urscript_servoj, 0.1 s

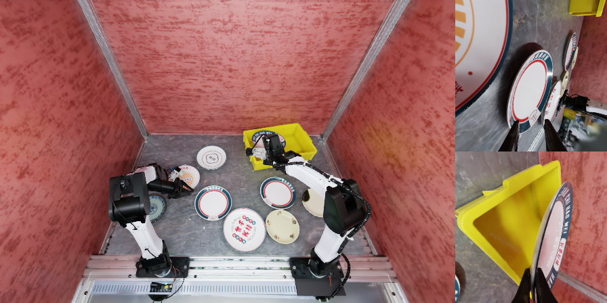R joints 26 103 80 -21 23 -65, 472 -151 174, 76 -7 -64, 63 -10 77, 5. L joints 13 107 61 -55 57 13, 300 230 72, 8 -84 -54, 5 -54 84, 27. Camera -121 59 889, 64 -1 -77, 0 -100 1
servoj([0.4491, 1.7973, 1.3891, -0.3584, 0.3971, -1.1425]) # right
rq_move(242) # right
servoj([0.2336, 1.8654, 1.0565, -0.9536, 0.9882, 0.2307]) # left
rq_move(181) # left

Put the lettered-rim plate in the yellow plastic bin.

servoj([0.3896, 1.8537, 1.4377, -0.3955, 0.4497, -1.0855]) # right
rq_move(255) # right
servoj([0.2678, 1.8241, 0.9812, -0.9628, 0.9374, 0.2988]) # left
rq_move(178) # left
